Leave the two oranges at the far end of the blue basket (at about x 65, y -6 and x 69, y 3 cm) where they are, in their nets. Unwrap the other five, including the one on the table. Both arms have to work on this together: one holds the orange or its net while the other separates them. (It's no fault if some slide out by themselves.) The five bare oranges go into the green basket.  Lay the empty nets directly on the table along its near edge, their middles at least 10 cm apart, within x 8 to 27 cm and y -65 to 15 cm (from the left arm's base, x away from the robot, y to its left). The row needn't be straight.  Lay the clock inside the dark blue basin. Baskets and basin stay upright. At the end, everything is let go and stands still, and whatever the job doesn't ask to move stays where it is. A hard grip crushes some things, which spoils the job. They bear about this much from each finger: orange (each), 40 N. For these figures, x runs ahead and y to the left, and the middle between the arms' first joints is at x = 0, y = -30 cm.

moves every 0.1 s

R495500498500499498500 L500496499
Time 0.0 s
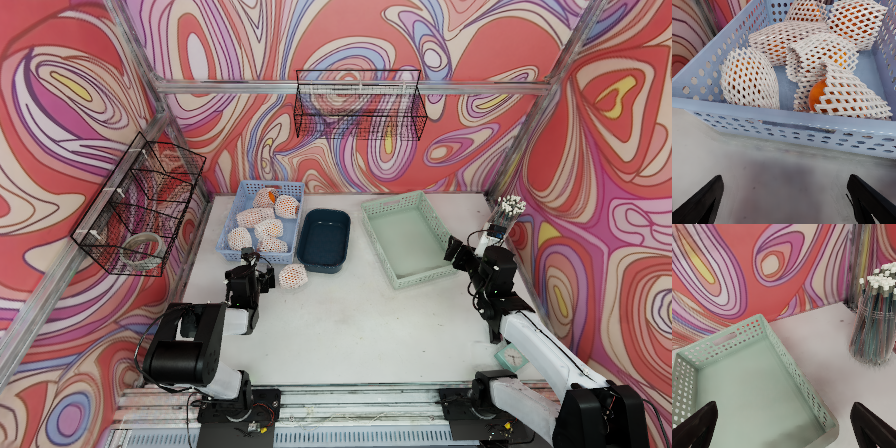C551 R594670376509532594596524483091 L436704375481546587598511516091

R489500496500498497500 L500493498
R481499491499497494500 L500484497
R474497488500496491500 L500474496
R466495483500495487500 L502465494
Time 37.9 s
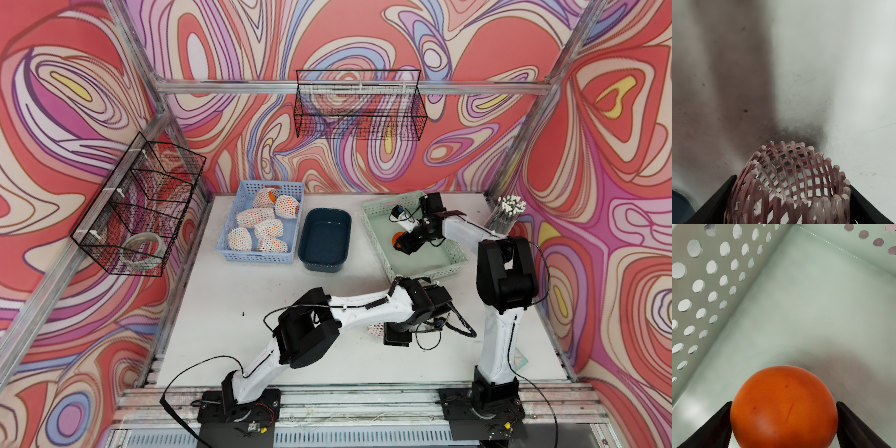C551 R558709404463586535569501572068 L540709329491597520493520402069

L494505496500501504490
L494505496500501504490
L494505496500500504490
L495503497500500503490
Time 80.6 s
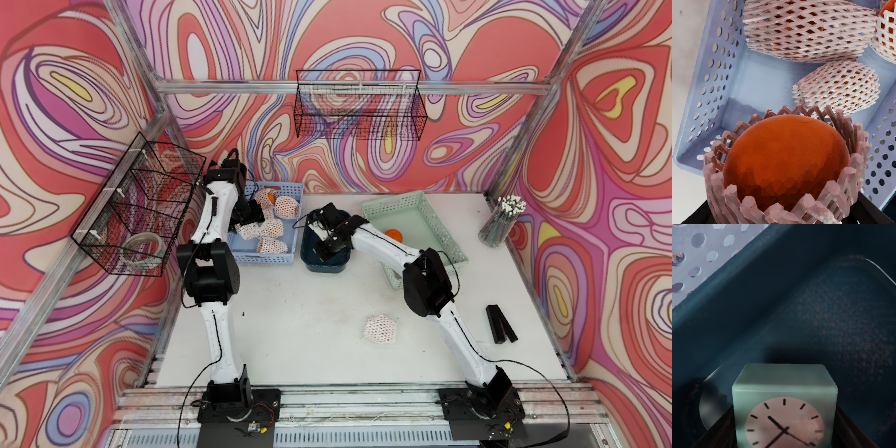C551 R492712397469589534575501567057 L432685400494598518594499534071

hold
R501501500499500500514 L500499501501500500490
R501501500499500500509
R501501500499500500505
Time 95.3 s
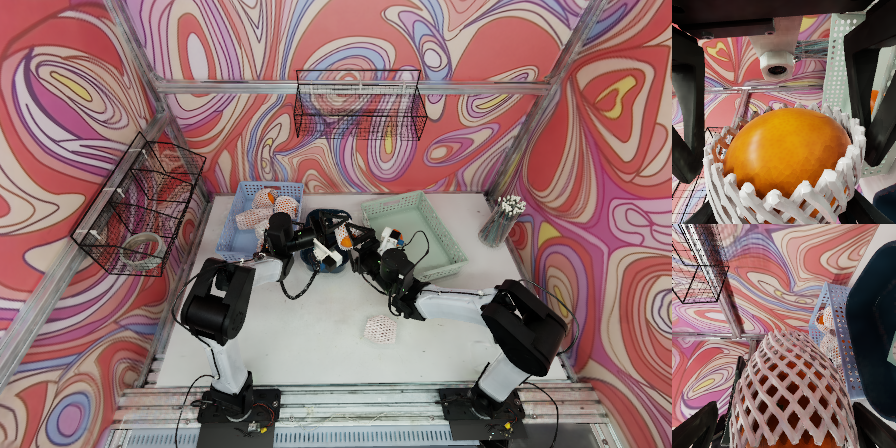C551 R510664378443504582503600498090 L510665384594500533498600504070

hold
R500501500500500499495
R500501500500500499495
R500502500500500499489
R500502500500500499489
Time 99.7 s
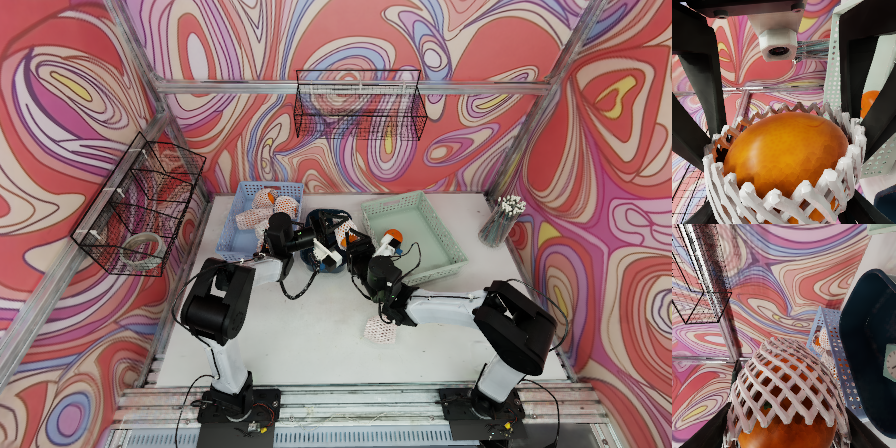C551 R511665378461504592503600497066 L510665384595500533499600504069

R503498497500511523500 L499501503
R504498495500507525500 L499501504
R504498494500505525500 L499501505
R505499491500503518500 L499501507
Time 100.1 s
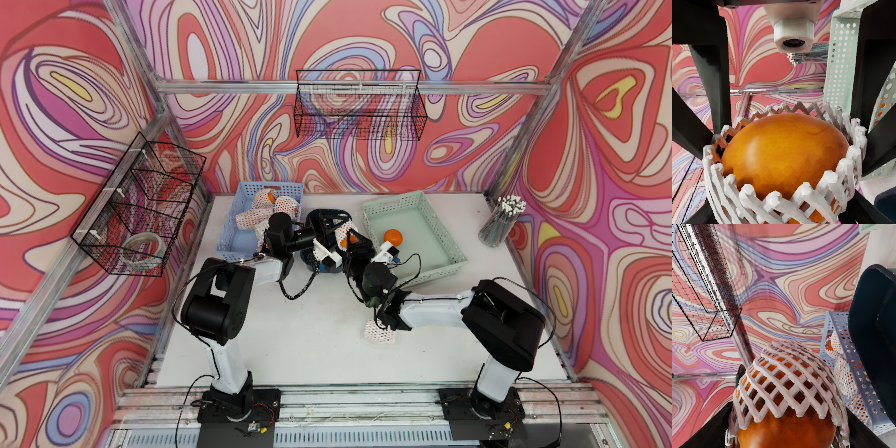C551 R511665377468499595488599497066 L510665383595500531499600504069

R506498490500503513500 L499500509
R506497489500503509500 L498499511
R506495488500503505500 L496497514500497500490
R506495487506502502500 L495497517500496500490
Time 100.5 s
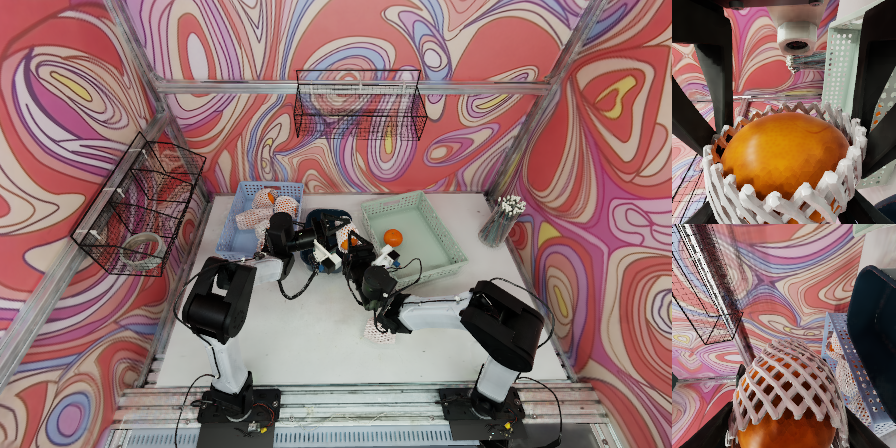C551 R511666375470498595486599497066 L511665382596501526499600503069

R506495485512502499500 L494497519500495500490
R506495484514502498500 L492498521500493500490
R505497484513502497500 L489501525499491500490
R504498484506502500500 L487502529498489500490
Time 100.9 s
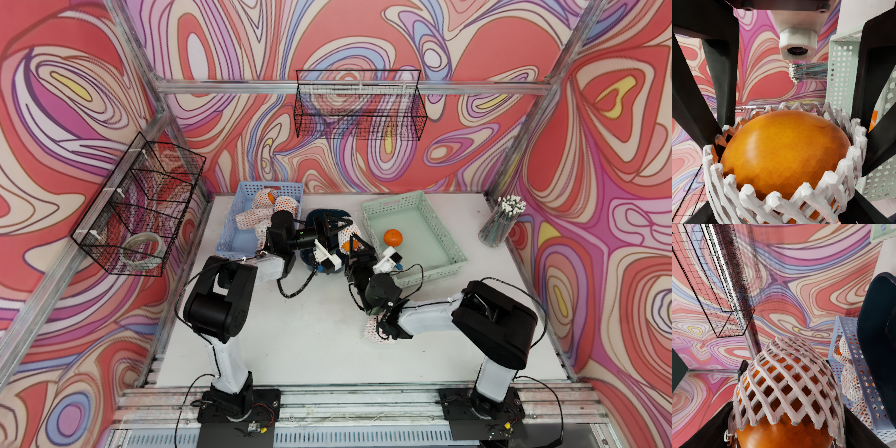C551 R513665373471490595489599507066 L513664380598500520499600505069

R504498484501502502500 L486502531498487500490
R504498484494502506500 L484502534498486500490
R504498483489501509500 L483502536498485500490
R504498482484501511500 L482501538498484500490
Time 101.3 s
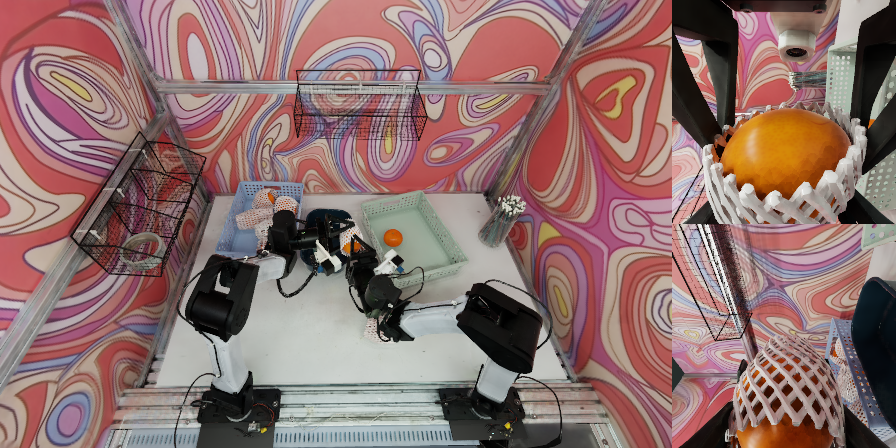C551 R514665371473494596488599502066 L514665379599500515500600504069

R503498483482501514500 L480500541499482500490
R503498484484502514500 L478500543499480500490
R503499486487503513500 L477501546499479500490
R503499487494503510500 L476500547499478500490
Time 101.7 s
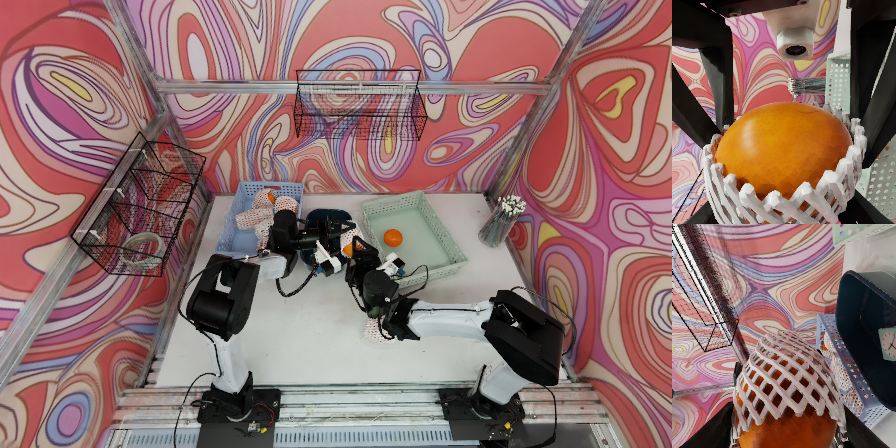C551 R514665370473506596483598489066 L515665377599500512500600503069

R503498487499503507500 L476499548500478500490
R503496488507502503500 L476498548500477500490
R503496488512501500500 L475497549500477500490
R502497488511501500500 L475499549500476500490
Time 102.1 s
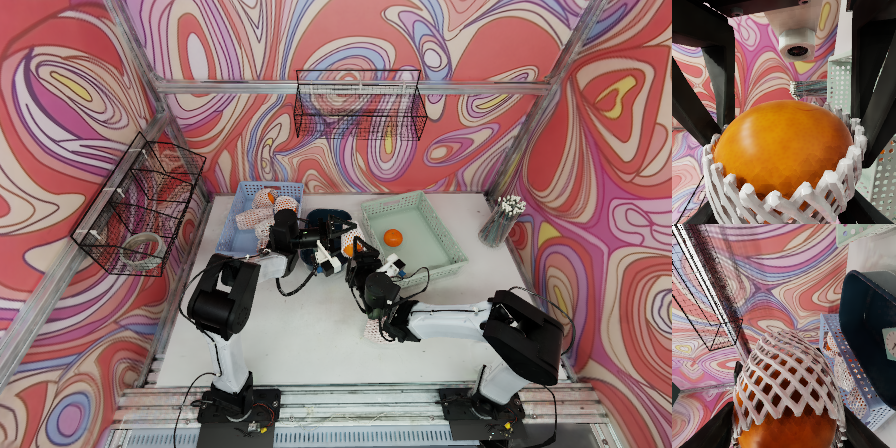C551 R514665369473502596482598493066 L516664377599500510500600505069

R501498489508502500500 L474501550498476500490
R501498489505502500500 L474502550497475500490
R501499489503501501500 L474503550497475500490
R501501489 L473504549496475500490
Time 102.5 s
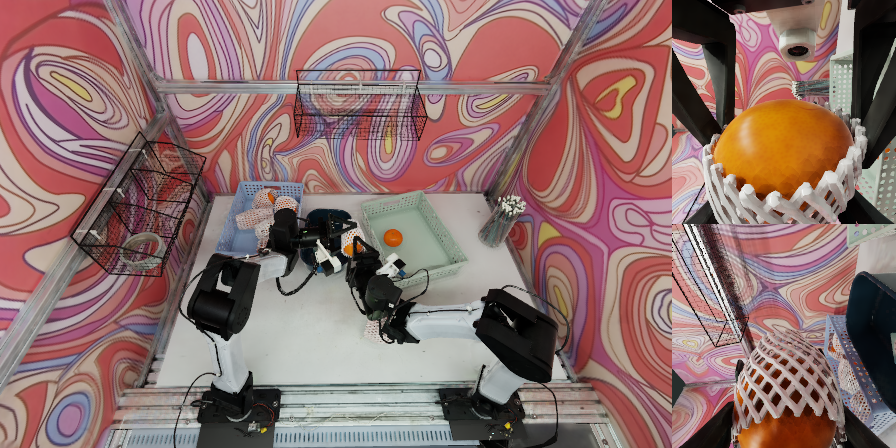C551 R514664369473498596483599497066 L516663377600499510500600507069

R501501489 L473505549496475500490
R501501489 L474505549495475500490
R501501489 L474505549495475500490
R501501489 L473505549495475501490
R501501489 L473505550495475501490
R501501489507501507500 L473505550495475501490
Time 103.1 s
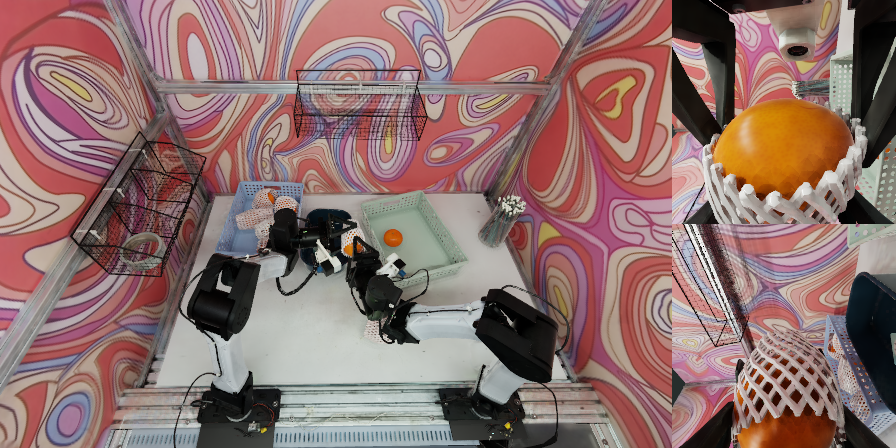C551 R515664369473498596484599498066 L516663377600499510500600507069

R501501488513501512500 L473505550495475500490
R501500488515501514500 L473505550495475500490
R502498487514501514500 L474503549495476500490
R502495486507501510500 L474500548496476500490
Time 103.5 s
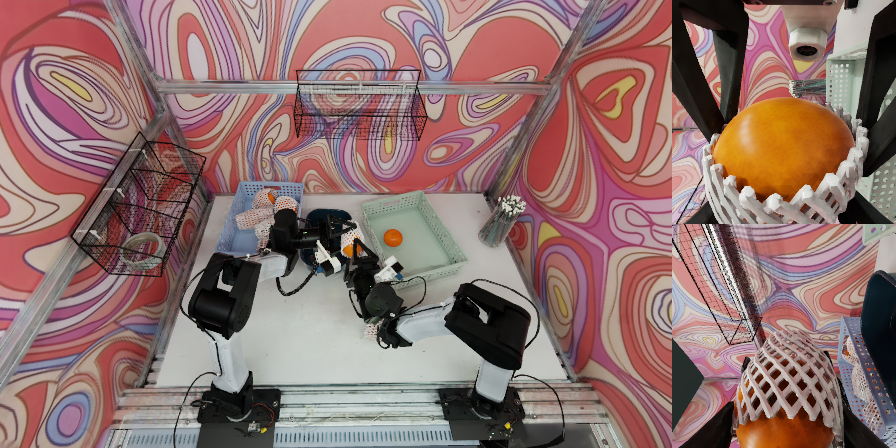C551 R514666370476486596478597509066 L515665378599500510500600506069

R502493486501502506500 L474499548497476500490
R502494486493502500500 L474498548497476500490
R503494486488503495500 L474498549497475500490
R502495487483504491500 L474498549498475500490
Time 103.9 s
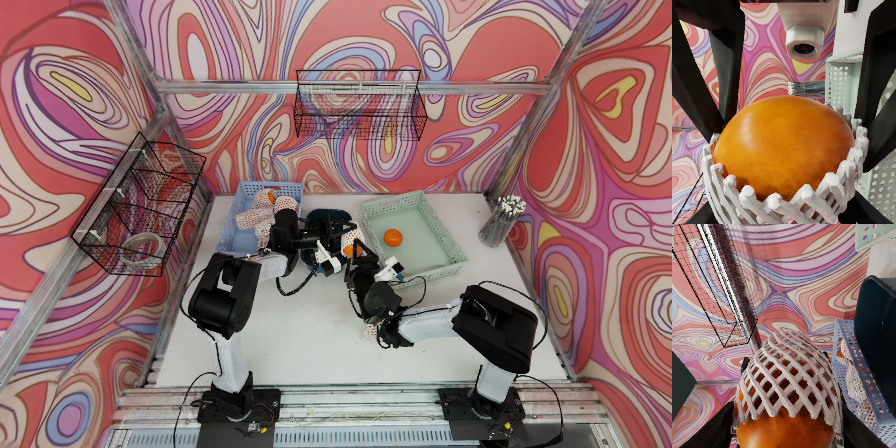C551 R515666369477493597483598503066 L516665378600500510500600504069

R501496487481504490500 L473498550499475500490
R501497489484504492500 L473499549499475500490
R505502496486505492500 L483503530498485500490
R507514499491506494500 L496504515497493500490
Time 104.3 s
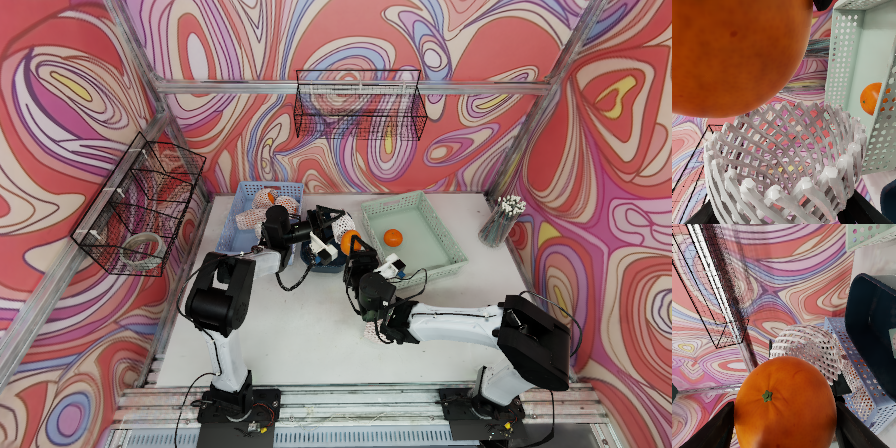C551 R513659366478505598487599492066 L508664389595500530499600505069

R506522499496505495500 L500503508498497500490
R506517498505504502500 L500502506498498500490
R504515498512503507500 L500502505
R503514498510503506500 L501501505
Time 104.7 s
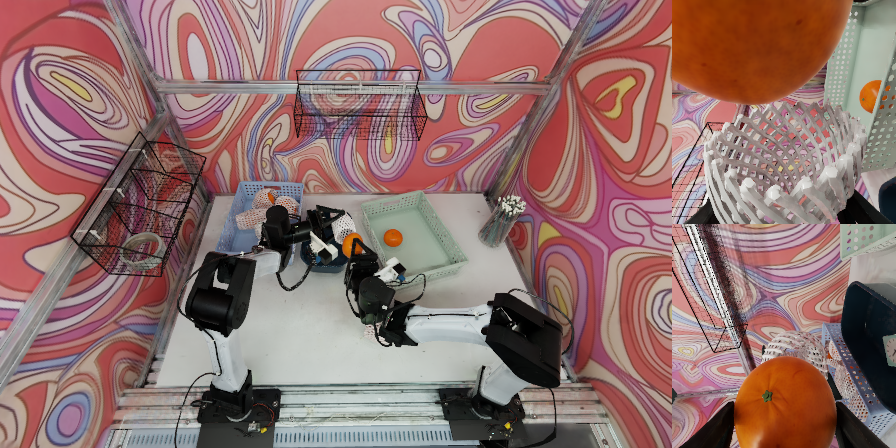C551 R514664366481502598486599496066 L508664390595500531499600505069

R502506498507502505500 L501501505
R502496497505501505500 L501501505
R503497497503501503500 L500501505
R502504497 L500501505
